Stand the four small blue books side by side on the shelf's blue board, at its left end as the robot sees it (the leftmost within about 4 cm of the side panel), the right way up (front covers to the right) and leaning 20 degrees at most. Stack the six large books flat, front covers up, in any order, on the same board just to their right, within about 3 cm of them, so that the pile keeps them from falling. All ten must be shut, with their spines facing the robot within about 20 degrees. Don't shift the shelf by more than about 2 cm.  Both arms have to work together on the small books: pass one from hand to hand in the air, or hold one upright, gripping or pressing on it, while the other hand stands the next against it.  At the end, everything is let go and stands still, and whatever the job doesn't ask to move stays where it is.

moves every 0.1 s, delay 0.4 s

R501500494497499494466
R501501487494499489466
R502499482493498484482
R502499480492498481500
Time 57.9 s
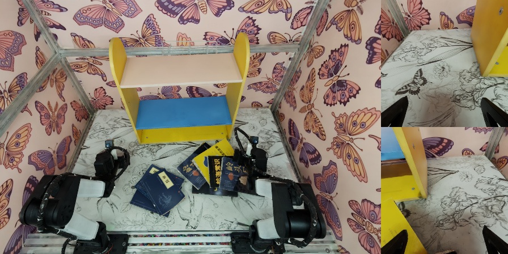C551 R573698379507545589600503490094 L407702378487536593599512509094

R499496475491497478500
R496493471490496476500
R495490468490496475500
R496491468490497475500
R498496467489497474500
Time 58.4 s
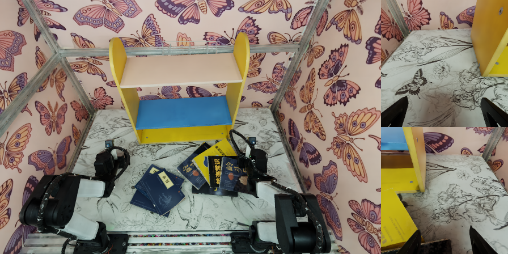C551 R572696375512549587599487494060 L407702378487536593599512509094

R499496468489498474500
R500495468490498474500
R500494469490499475500
R500492471491499475500
R501490472492500476500
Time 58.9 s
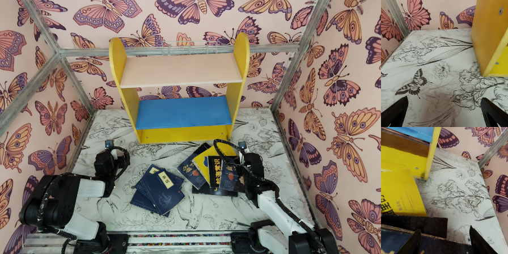C551 R566689364518550584591460504060 L407702378487536593599512509094

R501489472494500477500
R501489472495500477500
R500490472496500478500
R500490472496501480500
R500492472497502482500
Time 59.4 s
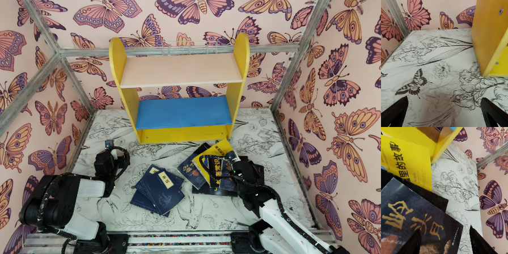C551 R560687354525553581576438517060 L407702378487536593599512509094

R500494472497502483500
R497499473497501484500
R495504473497500485500
R498508477498500486500
R502510482499500487500
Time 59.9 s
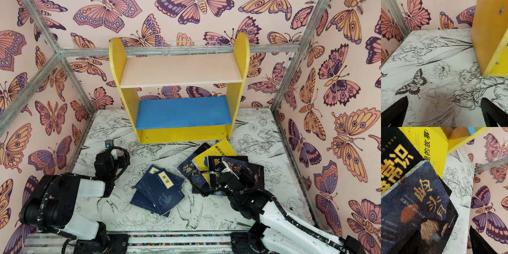C551 R552686344528553580559424529060 L407702378487536593599512509094

R507502490502502491500
R506502493503501491500
R505503493502500490500
R503505493502498489500
R505502495502499490500
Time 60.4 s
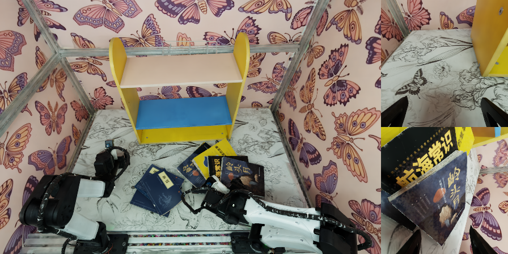C551 R546694335533555577544419540060 L407702378487536592599512509094

R507500496503499491500
R508500497503498490500
R508501496502497489500
R509502496502497488500
R508502496502497488500
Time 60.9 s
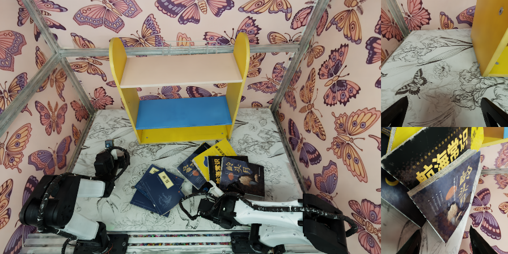C551 R544697333534555576539418541060 L407702378487536592599512509094

R508502497502497487500
R509499498502497489500
R509496499503498491500
R509494500504498493500
R508494501504499493500
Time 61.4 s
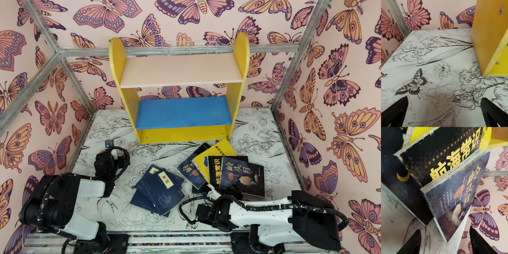C551 R543700331535554577533416544060 L407702378487536592599512509094

R509494501503499493500
R509493501503499493500
R508494501503499493500
R506495501502499494500
R504497500501499496500
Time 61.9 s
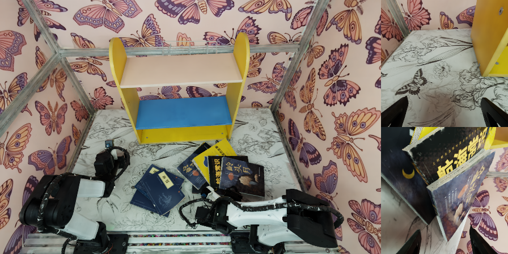C551 R543701331535553577531416544060 L407702378487536592599512509094

R502499500
hold
hold
hold
hold
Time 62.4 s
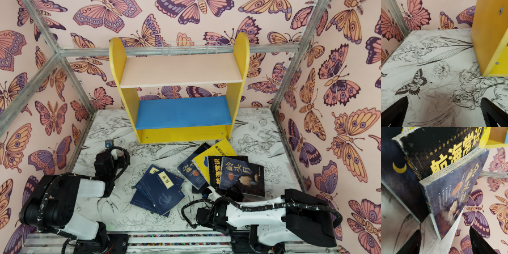C551 R545699331537549579525413542060 L407702378487536592599512509094

R498503505499498499500
R497506509499496497500
R498508513499496498500
R498508514500497500500
R496508515500498502500
R495508516501498503500
R496508516501498503500
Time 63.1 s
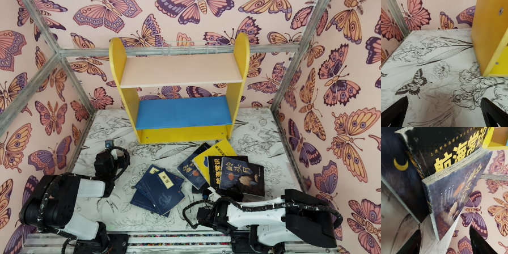C551 R545701332538549579520413544060 L407702378487536592599512509094

R496507516501498503500
R495504516503500506500
R495501517504502509500
R493502514504502509500
R491503511503501508500
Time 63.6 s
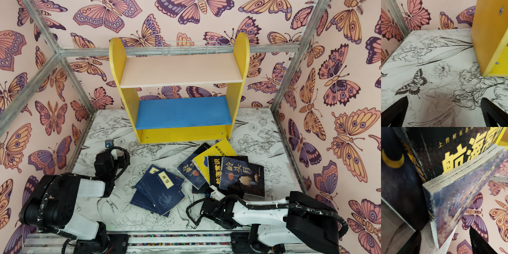C551 R548706336539549578517413546060 L407702378487536592599512509094

R490506507502500506486
R493508505501500504486
R495506505501500504479
R496504504500500503486
R497504503499500503493
